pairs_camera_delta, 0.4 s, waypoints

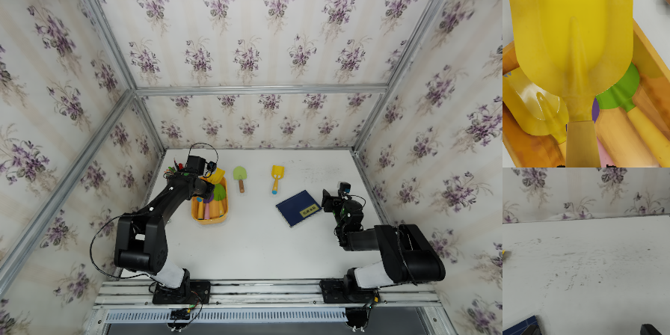R 352 108 892, 1 -60 80, 100 5 2, 59. L -198 99 897, 7 22 97, 91 38 -15, 22. Camera 877, -1 -64 -76

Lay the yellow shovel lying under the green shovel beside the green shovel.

R: grip=+1 | L: position x=+134 y=-59 z=+27 rotation rx=-2.4 ry=-2.8 rz=-12.8 grip=-22
